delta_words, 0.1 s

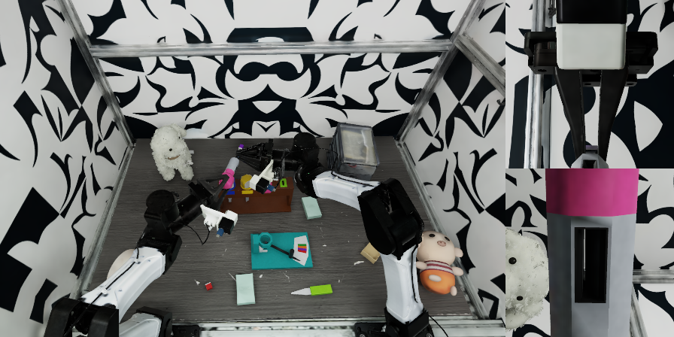R -35 623 554, -99 -3 13, 3 -100 -3, 12. L -76 624 451, 73 1 68, -4 100 2, 40. Camera 889, 0 78 63, 100 0 0

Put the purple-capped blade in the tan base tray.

R right 11 down 1 away 12 cw 2 close 12 L right 4 near 3 cw 1 close 40
